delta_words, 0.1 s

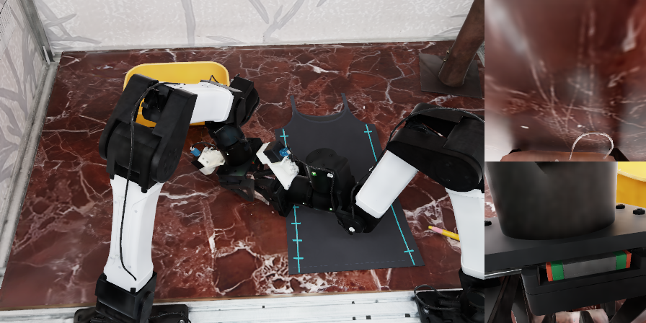R 33 848 600, -81 35 47, 51 1 86, 19. L 26 869 607, 36 92 -13, 35 0 94, 60. Camera 883, 0 79 61, 100 0 0

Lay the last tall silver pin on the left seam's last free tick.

R close 19 L close 18
